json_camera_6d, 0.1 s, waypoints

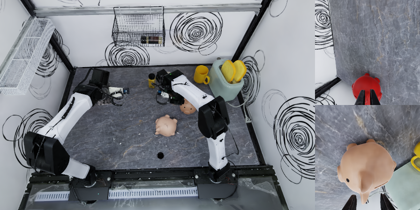R 138 -33 921, 43 24 87, 24 -96 14, 33. L -250 -58 865, -2 -7 100, 12 99 7, 9. Camera 915, 0 -51 -86
{"right": {"position": [0.138, -0.033, 0.921], "rotation": [-0.871, -0.149, 0.468, 0.241, -0.960, 0.143], "gripper": 0.033}, "left": {"position": [-0.250, -0.058, 0.865], "rotation": [0.992, -0.122, 0.010, 0.121, 0.990, 0.069], "gripper": 0.009}}

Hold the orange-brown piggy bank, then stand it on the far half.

{"right": {"position": [0.145, -0.023, 0.939], "rotation": [-0.875, -0.126, 0.468, 0.229, -0.958, 0.171], "gripper": 0.033}, "left": {"position": [-0.250, -0.058, 0.865], "rotation": [0.992, -0.123, 0.010, 0.122, 0.990, 0.069], "gripper": 0.008}}
